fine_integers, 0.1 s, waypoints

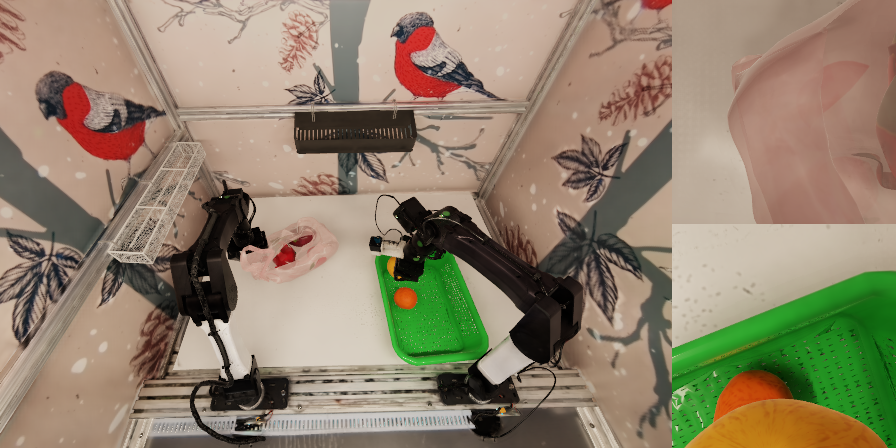R 281 -117 189, 11 20 -97, 96 -29 5, 68. L 380 342 127, 4 1 -100, 35 -94 0, 70. Camera -110 65 880, 63 0 -78, -2 -100 -2
28118,-11667,18898,-24303,-18095,-3226,6750,37956,34167,12687,-30853,-5548,-641,7047

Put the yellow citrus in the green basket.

25130,-16513,18879,-24128,-18639,-2526,2737,39030,29929,15103,-30358,-6947,-2306,8487
